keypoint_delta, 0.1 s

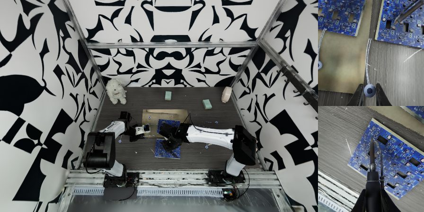R 51 811 287, -25 97 2, 86 21 47, 23. L -111 851 380, 58 81 8, 11 3 -99, 17. Camera 900, 0 80 60, 100 0 0

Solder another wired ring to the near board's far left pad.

R500500500519505511481495489 L506510500505493484514495476
